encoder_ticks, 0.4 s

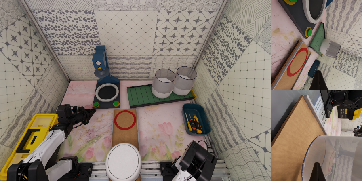R joints 136 90 40 -24 59 -12, -90 -17 79, 50 70 -51, 39 34 85, 0. L joints 4 62 31 -3 40 -78, 310 216 164, 67 -61 -42, 46 -11 88, 0. Camera -110 -44 889, 63 -2 -77, -2 -100 1
3593,3072,2506,1775,2722,1912,0,2093,2758,2405,2011,2504,1159,0

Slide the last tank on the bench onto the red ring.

3382,2922,2423,1886,2571,1690,0,2093,2758,2405,2011,2504,1159,0
